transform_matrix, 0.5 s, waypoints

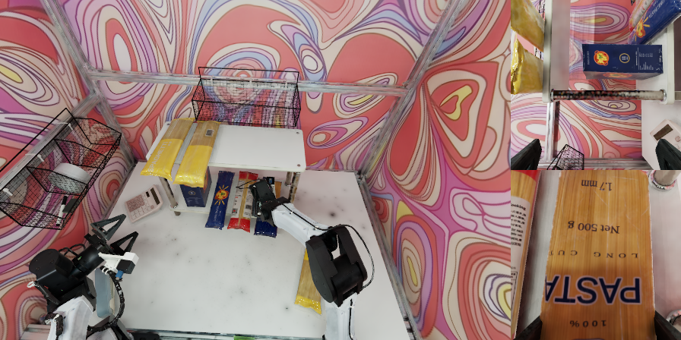R 453 -109 88, 61 -6 -79, -6 -100 2, 76. L 263 318 229, 86 -51 -1, -1 -1 -100, 94. Camera -61 -64 861, 68 2 -74, 5 -100 2
right matrix: 0.793 -0.062 0.606 0.453 -0.035 -0.998 -0.057 -0.109 0.608 0.024 -0.793 0.088; gripper: 0.076
left matrix: -0.508 -0.013 0.862 0.263 -0.862 -0.006 -0.508 0.318 0.012 -1.000 -0.008 0.229; gripper: 0.094

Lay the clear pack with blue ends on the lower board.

right matrix: 0.735 -0.056 0.676 0.483 -0.062 -0.998 -0.016 -0.098 0.676 -0.030 -0.737 0.101; gripper: 0.035
left matrix: -0.500 -0.006 0.866 0.263 -0.866 -0.005 -0.500 0.318 0.007 -1.000 -0.002 0.229
